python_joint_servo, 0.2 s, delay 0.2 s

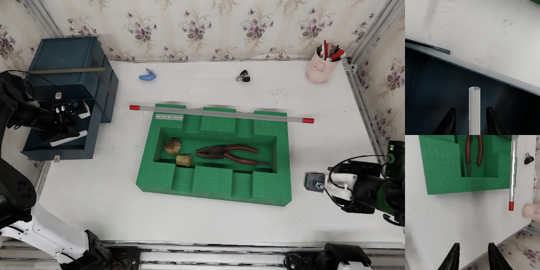R joints -4 46 57 -71 -12 -86, 183 -277 204, 51 20 -84, 86 -12 49, 32. L joints 27 108 91 -68 20 96, 357 424 126, 25 -26 -93, -92 -38 -14, 32. Camera 5 -5 748, 47 5 -88, 2 -100 -4
right.servo_j([-0.076, 0.809, 0.999, -1.245, -0.217, -1.505])
right.gripper.move(0.032)
left.servo_j([0.473, 1.879, 1.585, -1.179, 0.356, 1.672])
left.gripper.move(0.032)

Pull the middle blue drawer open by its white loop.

left.servo_j([0.472, 1.896, 1.513, -1.101, 0.353, 1.669])
